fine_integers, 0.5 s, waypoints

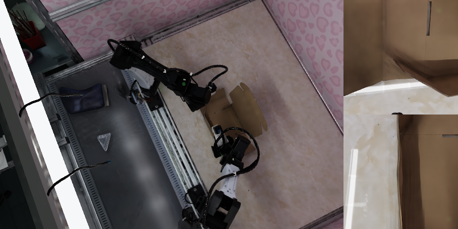R 187 -49 41, -1 66 -75, 100 0 -1, 2. L 174 122 68, 27 -26 -93, 4 -96 28, 0. Camera -79 -133 1386, 9 20 -98, 91 -42 0
18727,-4936,4063,-17965,-17991,-6722,165,17427,12241,6789,28387,1099,3888,0

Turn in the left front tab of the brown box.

18730,-4918,4053,-18041,-18058,-6710,0,20915,10320,4262,27816,895,4463,0
